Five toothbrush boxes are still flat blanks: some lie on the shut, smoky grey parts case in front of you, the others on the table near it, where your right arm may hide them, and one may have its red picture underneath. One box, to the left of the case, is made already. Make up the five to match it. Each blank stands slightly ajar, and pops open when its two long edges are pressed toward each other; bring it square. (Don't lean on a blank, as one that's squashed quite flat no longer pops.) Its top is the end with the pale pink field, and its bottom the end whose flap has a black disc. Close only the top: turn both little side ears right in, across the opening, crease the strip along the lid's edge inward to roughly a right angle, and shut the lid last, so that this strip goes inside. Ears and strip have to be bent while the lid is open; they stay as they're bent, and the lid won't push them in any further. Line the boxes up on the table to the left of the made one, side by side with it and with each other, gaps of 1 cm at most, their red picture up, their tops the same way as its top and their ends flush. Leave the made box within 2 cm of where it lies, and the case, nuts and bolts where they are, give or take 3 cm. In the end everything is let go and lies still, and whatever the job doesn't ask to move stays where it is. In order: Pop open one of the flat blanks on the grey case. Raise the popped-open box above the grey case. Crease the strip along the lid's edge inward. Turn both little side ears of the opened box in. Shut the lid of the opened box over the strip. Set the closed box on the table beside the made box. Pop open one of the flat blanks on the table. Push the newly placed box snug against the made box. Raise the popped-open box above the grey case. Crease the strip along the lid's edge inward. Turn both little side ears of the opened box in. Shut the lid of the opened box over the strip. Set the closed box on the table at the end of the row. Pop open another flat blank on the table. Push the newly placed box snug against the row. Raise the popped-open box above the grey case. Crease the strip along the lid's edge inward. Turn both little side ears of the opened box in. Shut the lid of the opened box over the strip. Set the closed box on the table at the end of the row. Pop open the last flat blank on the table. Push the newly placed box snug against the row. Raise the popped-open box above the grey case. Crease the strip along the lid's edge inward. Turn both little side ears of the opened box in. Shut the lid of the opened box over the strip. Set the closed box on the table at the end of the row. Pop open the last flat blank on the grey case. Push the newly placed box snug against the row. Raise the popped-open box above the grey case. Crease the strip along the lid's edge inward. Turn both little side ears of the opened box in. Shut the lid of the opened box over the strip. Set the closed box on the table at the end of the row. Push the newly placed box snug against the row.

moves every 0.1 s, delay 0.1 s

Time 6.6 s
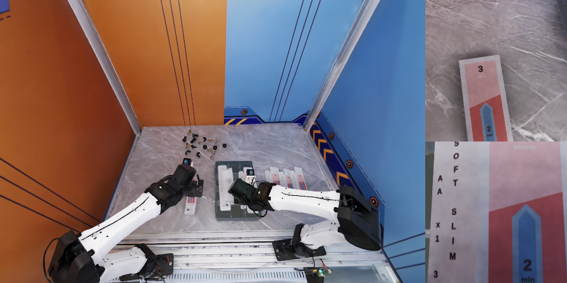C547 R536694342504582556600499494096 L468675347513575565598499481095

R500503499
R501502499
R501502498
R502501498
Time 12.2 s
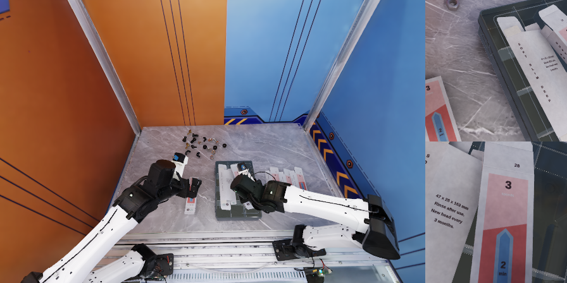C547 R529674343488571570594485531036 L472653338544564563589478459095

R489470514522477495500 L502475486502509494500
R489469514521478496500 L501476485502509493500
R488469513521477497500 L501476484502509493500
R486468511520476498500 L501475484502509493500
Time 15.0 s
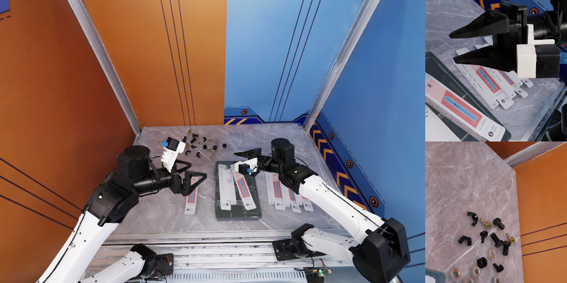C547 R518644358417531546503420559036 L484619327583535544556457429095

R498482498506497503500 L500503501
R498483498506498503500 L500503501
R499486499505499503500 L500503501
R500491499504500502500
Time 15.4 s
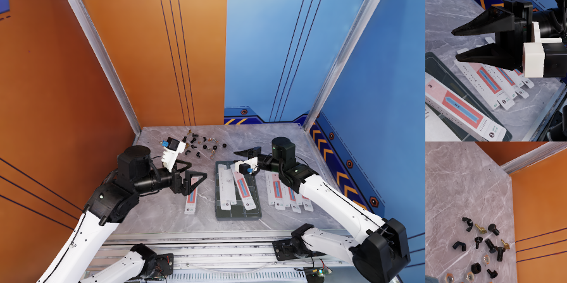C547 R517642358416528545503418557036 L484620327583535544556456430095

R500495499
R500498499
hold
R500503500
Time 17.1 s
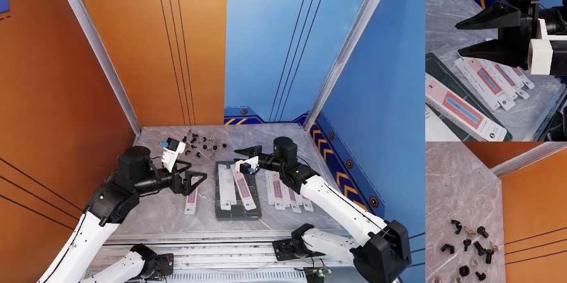C547 R517640358415525547505416554036 L484620327583534544556457429095

hold
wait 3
R501503498496503501530
R502505497494506502530
R505508495489512503516
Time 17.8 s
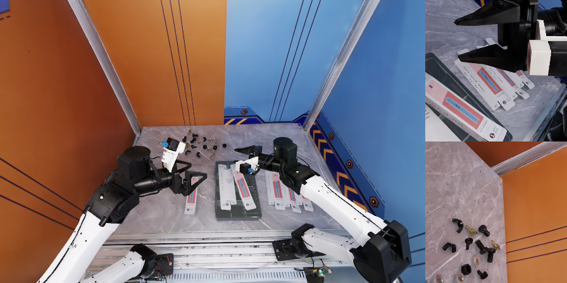C547 R518640358416526548505417555057 L484620327583534544556457429095

R505509494486516504500
R507510495483519505500
R509512497482522505500
R511515499481523505500
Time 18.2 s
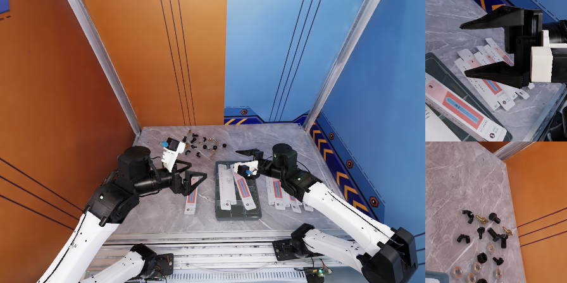C547 R518643354421529554515423563065 L484620327583534544556457429095

R512516499481524505500
R512516499481524506500
R512515499481525506500
R513515498481525506500
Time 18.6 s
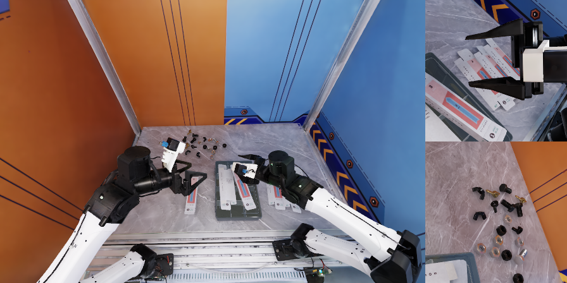C547 R520647352431536563531436570065 L484620327583534544556457429095

R514514498482525505500
R515512498482525506500
R514509498483525506500
R513505498484525507500
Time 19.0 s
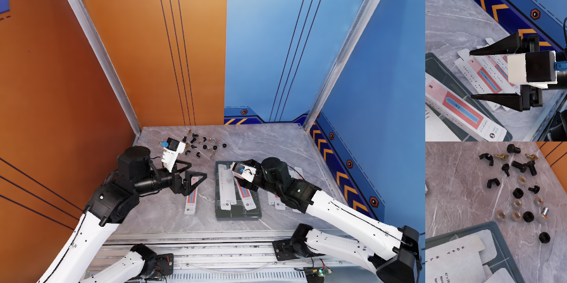C547 R522654349444547568547450573065 L484620327583534544556457429095

R512502498485525507500
R511503499484525507500
R511505498484526507500
R511506497484525507500
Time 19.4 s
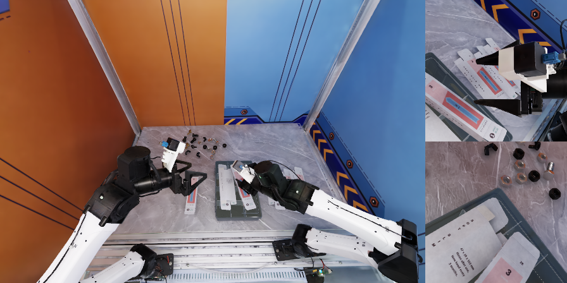C547 R525657347456556570564464568065 L484620327583534544556457429095

R511506496484525507500
R512506496484525507500
R511506495485525506500
R511506494485524506500
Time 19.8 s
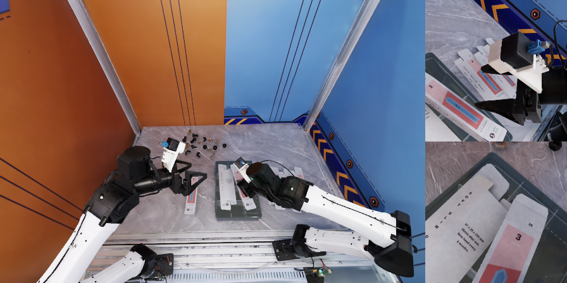C547 R527661345469566568579478557065 L484620327583534544556457429095

R511507493485524506500
R511507493484524506500
R510508492484524506500
R508515493486521505500
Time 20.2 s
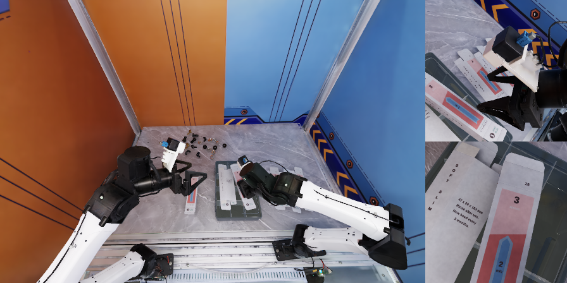C547 R530664343480575562590490541065 L484620327583534544556457429095

R507521493489518504500
R505524494491514503500
R503523494492510502500
R502521495494506501500
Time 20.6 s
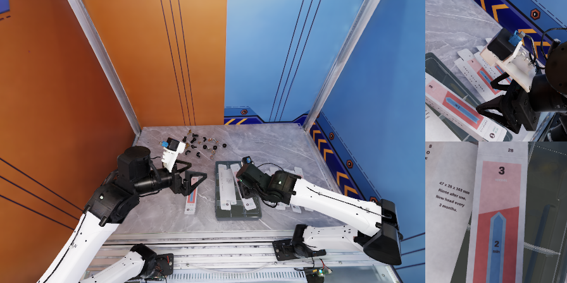C547 R532670341487581557597497526065 L484620327583535544556457429095

R500517497496504501500
R499514499498502501500
R497512501
R496510501
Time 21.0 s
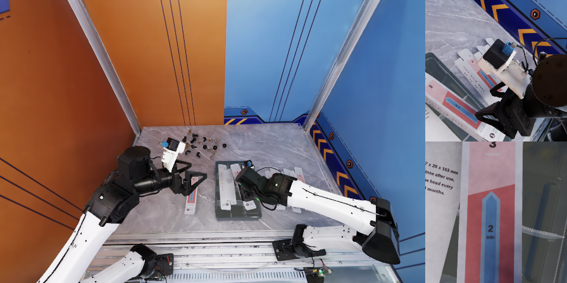C547 R533675340489583554597498522065 L484620327583535544556457429095

R496510501
R497510502
R497508502
R497504502
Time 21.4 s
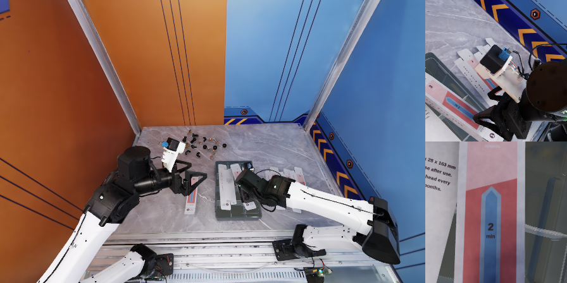C547 R533678340489583554597498522065 L484620327583535544556457429095

R496502501
R497501501
R498502501
R498502501
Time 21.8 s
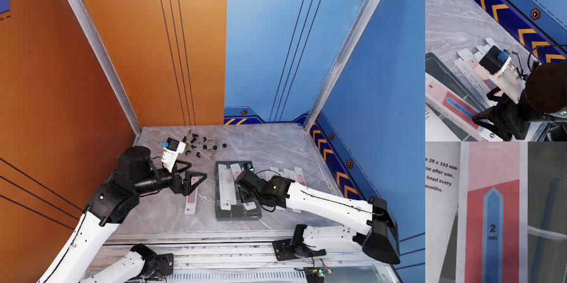C547 R533679340488583555597499522065 L484620327583535544556457429095

R499502501
hold
hold
hold
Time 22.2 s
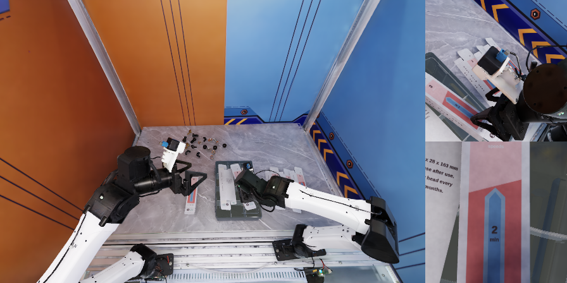C547 R532679340489583554598499522065 L484620327583535544556457429095

hold
R499507503501501501500
R498514506
R497520507502501502500
R496519508503500502500
R495512508504500503500
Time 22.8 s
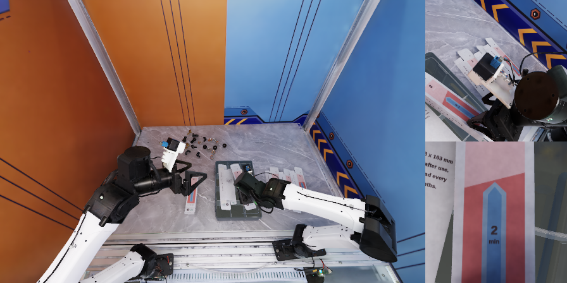C547 R532684340489583554598499522065 L484620327583535544556457429095

R495507508504500503500
R496505507503500503500
R498506506
R499507505
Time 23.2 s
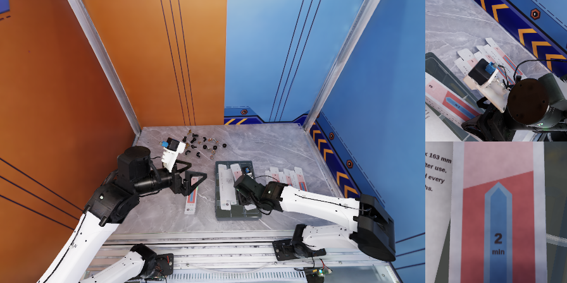C547 R531688342487582556598501521065 L484620327583535544556457429095

R499508503
R499508503
R499506502
R499503502
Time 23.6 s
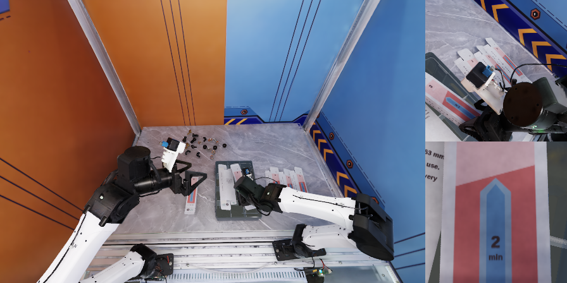C547 R531691342487582556598502520065 L484620327583535544556457429095

R499500502
hold
hold
hold
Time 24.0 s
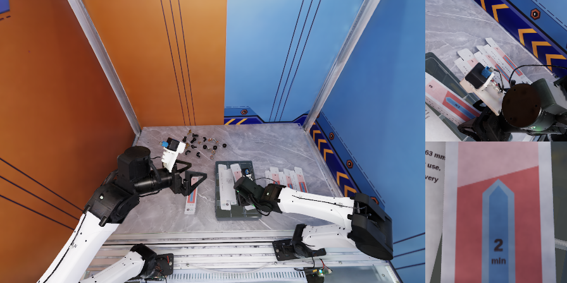C547 R531691342486581557598502520065 L484620327583535544556457429095

hold
R501502501501499499485
R501504501501499499485
R501506501501499499492
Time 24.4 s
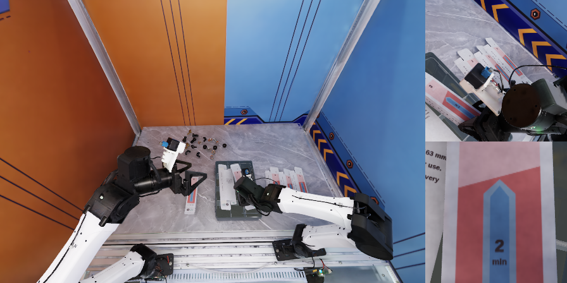C547 R531692342486581557598502521055 L484620327583535544556457429095

R500506501
R500503501
hold
hold
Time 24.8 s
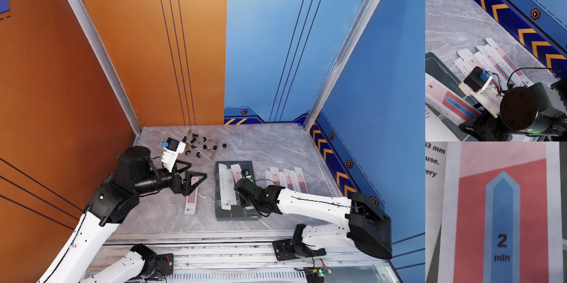C547 R531694342486581557598501522051 L484620327583535544556457429095

hold
R500499501500500500485
R500499501500500500485
R500500501500500500488
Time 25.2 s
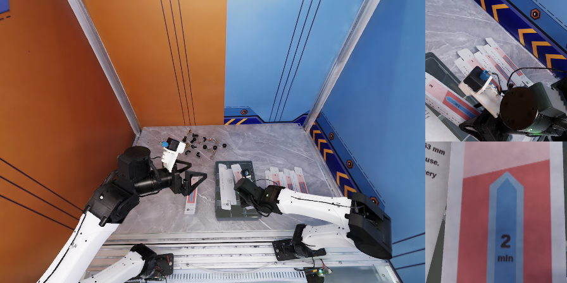C547 R531694342486581557598501522048 L484620327583535544556457429095

R500500501500500500489
R499499501500500500489
R499500500
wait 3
R499490500501499500490
R499481500502498500490
R499466501505495499490
R498453503508492498490
